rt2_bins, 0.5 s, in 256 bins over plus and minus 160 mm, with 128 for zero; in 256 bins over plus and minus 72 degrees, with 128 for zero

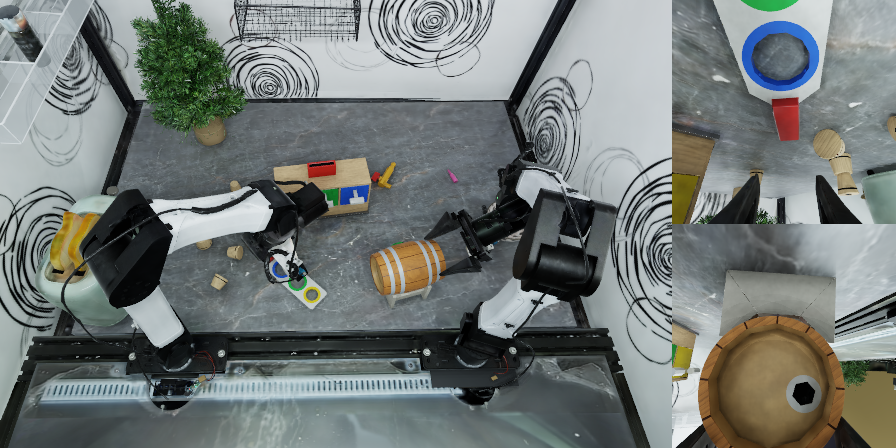R 173 -236 128, -19 79 -58, -96 -27 -5, 80. L 235 138 74, 35 35 -87, -70 71 0, 39. Camera -199 -8 881, 51 -2 -86, -2 -100 1

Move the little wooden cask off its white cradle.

0 128 128 128 128 129 128 0 128 128 128 128 128 128 147
